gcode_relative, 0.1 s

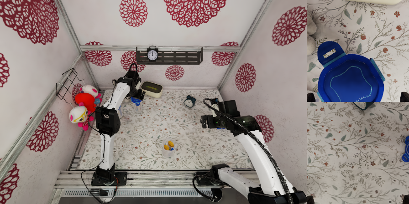R 248 -269 261, 57 4 -82, 8 -100 0, 92. L 507 172 178, 39 -12 -91, -31 -95 -1, 93. Camera -130 53 879, 64 0 -77, 0 -100 0

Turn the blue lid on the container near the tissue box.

T1 G91 G1 X0.0 Y0.0 Z0.0 A0.0 B0.0 C0.0 S93.0
T2 G91 G1 X2.6 Y2.5 Z-1.9 A0.1 B0.0 C-1.3 S93.0
